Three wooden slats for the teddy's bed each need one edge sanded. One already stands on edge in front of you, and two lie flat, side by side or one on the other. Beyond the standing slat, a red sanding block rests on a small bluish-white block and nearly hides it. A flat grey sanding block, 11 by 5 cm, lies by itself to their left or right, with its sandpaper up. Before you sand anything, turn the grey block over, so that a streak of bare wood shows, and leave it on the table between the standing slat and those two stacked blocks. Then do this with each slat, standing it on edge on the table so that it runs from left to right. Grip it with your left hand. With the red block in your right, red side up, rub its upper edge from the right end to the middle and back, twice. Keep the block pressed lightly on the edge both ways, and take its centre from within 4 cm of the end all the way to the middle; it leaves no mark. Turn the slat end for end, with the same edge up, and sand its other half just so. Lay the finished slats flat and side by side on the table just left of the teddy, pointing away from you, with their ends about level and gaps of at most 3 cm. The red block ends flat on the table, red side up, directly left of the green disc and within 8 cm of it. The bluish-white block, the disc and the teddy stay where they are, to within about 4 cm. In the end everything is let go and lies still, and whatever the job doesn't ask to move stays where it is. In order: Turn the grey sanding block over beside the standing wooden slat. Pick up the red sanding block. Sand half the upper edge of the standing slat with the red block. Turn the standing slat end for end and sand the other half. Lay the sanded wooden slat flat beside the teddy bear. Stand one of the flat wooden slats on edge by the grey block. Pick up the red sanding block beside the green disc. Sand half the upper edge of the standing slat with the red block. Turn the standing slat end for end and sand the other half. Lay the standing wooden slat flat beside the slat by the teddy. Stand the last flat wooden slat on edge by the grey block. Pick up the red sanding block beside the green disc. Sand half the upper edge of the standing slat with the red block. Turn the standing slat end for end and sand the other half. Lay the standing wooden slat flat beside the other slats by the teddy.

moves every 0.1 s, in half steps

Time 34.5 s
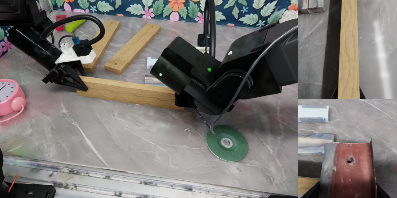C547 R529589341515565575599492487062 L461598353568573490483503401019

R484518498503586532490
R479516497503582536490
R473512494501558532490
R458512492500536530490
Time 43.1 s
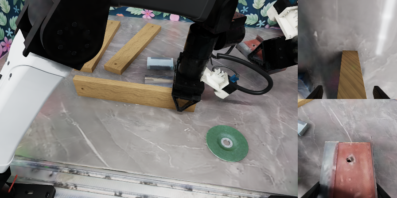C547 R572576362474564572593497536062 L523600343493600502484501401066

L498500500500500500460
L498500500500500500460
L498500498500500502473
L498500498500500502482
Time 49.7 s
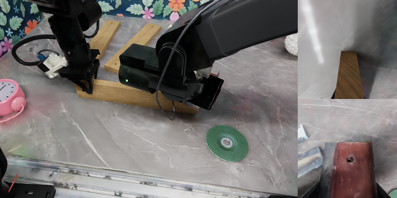C547 R530586341539564566586502448063 L461601350509600499517500599019

R492528503
R494526503
R494528499494500501490
R495532495490500501490
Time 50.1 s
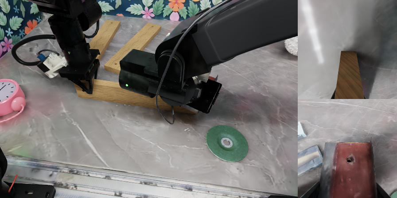C547 R530588341539564566586502449063 L461601350509600499517500599019

R477526497493500511490
R460522500497500523490
R442516504500502526490
R424514507500502528490
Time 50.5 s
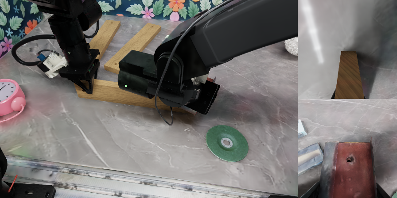C547 R528589341537565566586503449063 L461601350509600499517500599019

R406514509498502527490
R404516510497502523490
R408518509497502519490
R414520506494504513490
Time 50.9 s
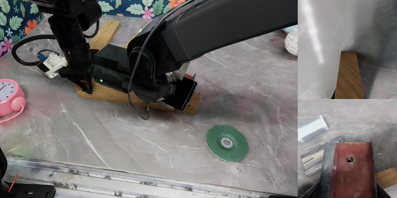C547 R515588344532566568586510450063 L461601350509600499517500599019

R414522506493504511490
R414522504493504509490
R417524502493504509490
R417524502491504507490
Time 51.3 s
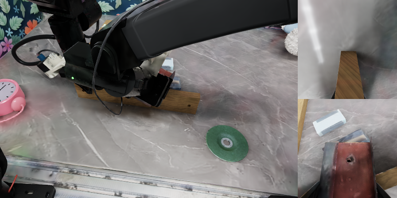C547 R503588346531566569586512451063 L461601350509600499517500599019

R419524501491496505490
R423524501493488505490
R429524498492476501490
R427524500494464501490
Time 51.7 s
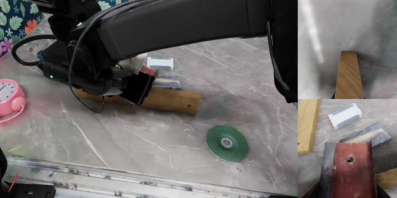C547 R492589347526566571589511457063 L461601350509600499517500599019

R430522502496450501490
R438520503496440501490
R446518504495454511490
R449516507492472515490
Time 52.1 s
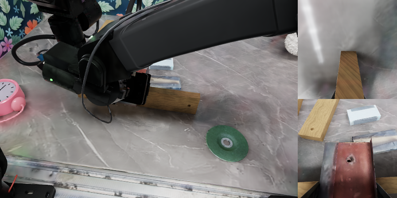C547 R489589346514564576598502480063 L461601350509600499517500599019

R451516507493484519490
R458516506493492519490
R466518503493496519490
R470518502493498519490
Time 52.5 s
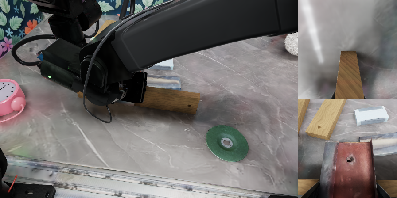C547 R487589346511564576599502484063 L461601350509600498517500599019

R472518504493498519490
R472516502493498519490
R474516502492500517490
R474516502492500517490
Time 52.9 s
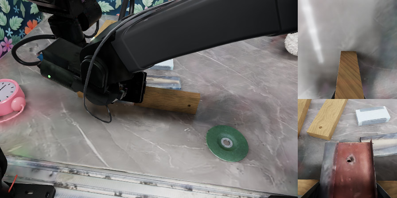C547 R486589347510564577599503485063 L461601350509600498517500599019

R494520503492478499490
R515524504491456479490
R535526503488446469490
R551526505486444460490
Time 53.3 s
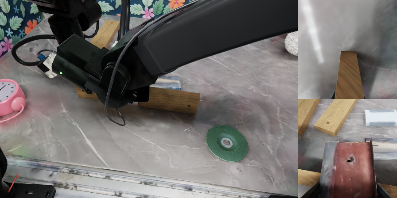C547 R487589346498564577600499503063 L461601350509600498517500599019

R573526502489462463490
R591524497489476467490
R605526487490488469490
R613526482490492471490
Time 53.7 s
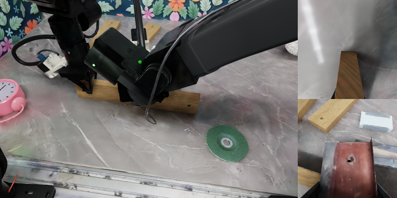C547 R495589346493565576599494514063 L461601350509600498517500599019

R618526479490496475490
R620528477491496477490
R620528477491498477490
R618528477491498477490
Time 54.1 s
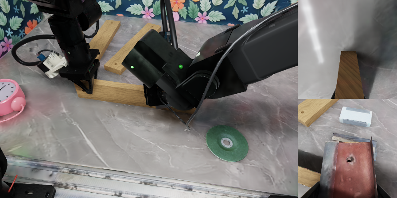C547 R510589344493565576599493515062 L461601350509600498517500599019

R616526477491498477490
R616528477491498479490
R608526477491510479490
R600524478493522479490
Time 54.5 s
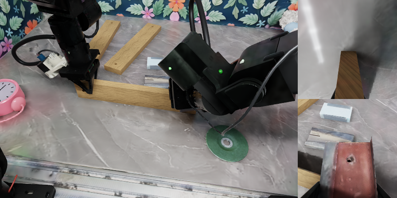C547 R524589341495565576599493513062 L461601350509600498517500599019

R584522478495540480490
R582518480497556480490
R545516488497574496490
R507516495500586514490
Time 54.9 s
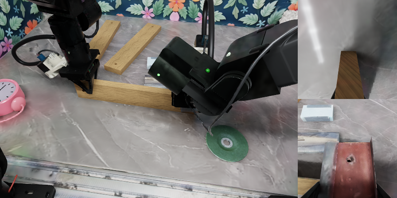C547 R527589341511566574599496488063 L461601350509600498517500599019

R492514497501586522490
R489512495502584528490
R477510491500558526490
R456510490500536528490
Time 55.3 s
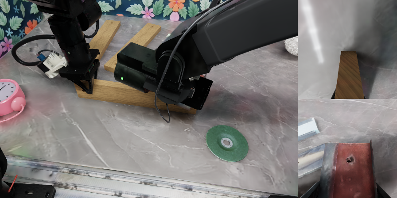C547 R524589344532565569589506454063 L461601350509600498517500599019

R442512490499520522490
R426514492496510517490
R417516496495506511490
R415516498495504509490
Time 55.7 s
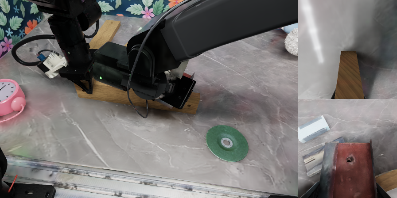C547 R514589345531566568586511450063 L461601350509600498517500599019

R415516500495504507490
R415516500495504507490
R413516500495504505490
R415518500
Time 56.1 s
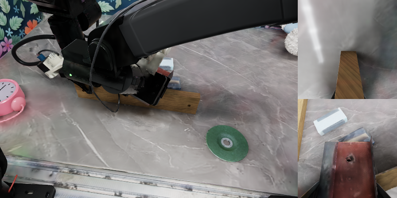C547 R500589347530567568585513449063 L461601350509600498517500599019

R419518499496494501490
R425518499498486498490
R431516498497472496490
R427516498497460494490
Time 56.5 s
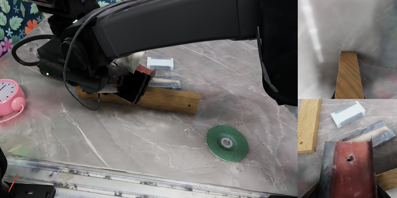C547 R490589348525567570589512456063 L461601350509600498517500599019

R433514499499448496490
R439514499501438496490
R478518499498432484490
R510524503494426471490
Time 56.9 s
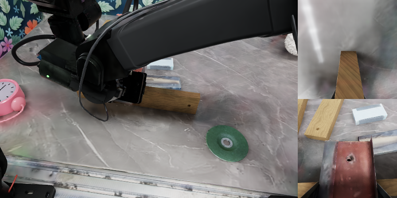C547 R486589346509564576599505484063 L461601350509600498517500599019

R529524502491430463490
R547526503488436457490
R563522505488458461490
R581522499489474467490
